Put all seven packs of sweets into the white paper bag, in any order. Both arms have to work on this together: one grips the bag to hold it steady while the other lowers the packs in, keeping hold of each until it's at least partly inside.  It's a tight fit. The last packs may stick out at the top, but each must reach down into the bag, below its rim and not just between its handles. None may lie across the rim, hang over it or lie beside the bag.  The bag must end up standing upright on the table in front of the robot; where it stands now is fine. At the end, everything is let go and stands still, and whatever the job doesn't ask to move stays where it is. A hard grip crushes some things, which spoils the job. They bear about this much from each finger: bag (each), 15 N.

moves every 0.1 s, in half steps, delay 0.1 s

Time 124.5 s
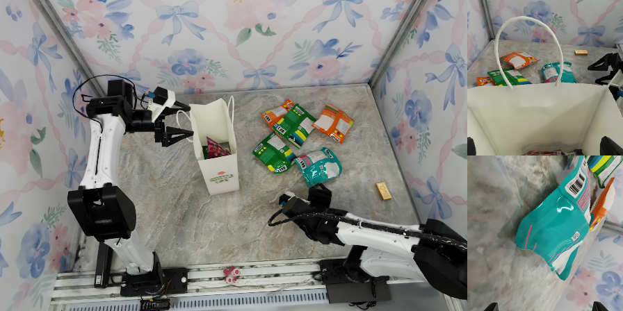C561 R562724341527553580506416554063 L464660368595525517518499402083

R509490521526512507500
R509484513520508505500
R514488507514508501500
R518492503510506499500
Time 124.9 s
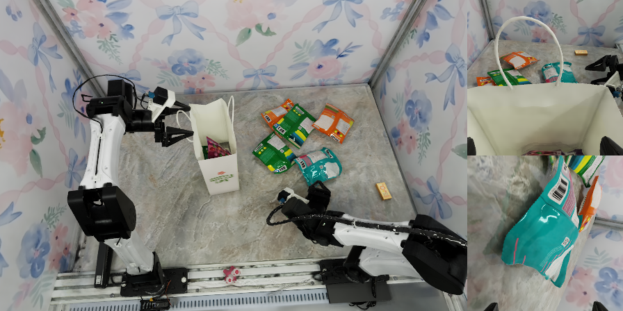C561 R561723344527547584512412546063 L464660368595525517518499402083

R520494501508506496500
R518496501508506496500
R512496501506504498500
R504494500
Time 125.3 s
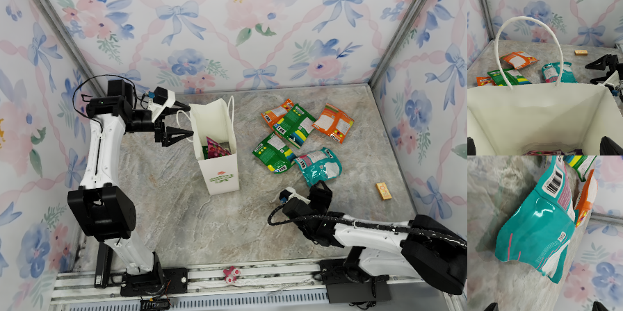C561 R563723344530544585512410543063 L464660368595525517518499402083

hold
hold
hold
hold
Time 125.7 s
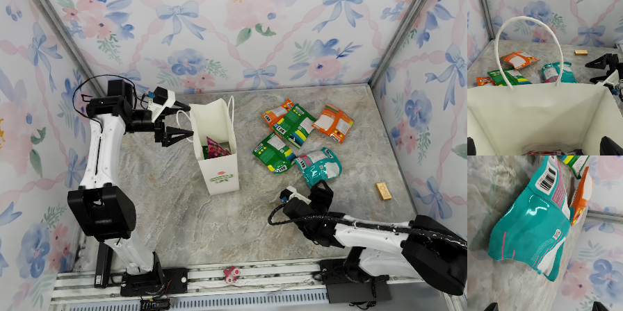C561 R564722344530543585513410541063 L464660368595525517518499402083

hold
R475500515498478500495
R452498531496460500495
R431496546496442502494
R409492555496430504494
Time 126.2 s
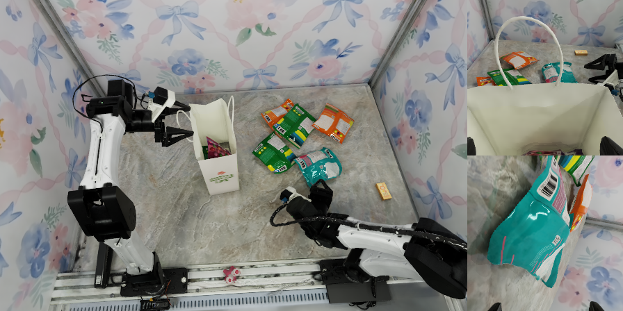C561 R563723346525543587508410543058 L464660368595525517518499402083

R398490558498422504500
R394490558500418506500
R411496547502424504500
R426498536504432506500
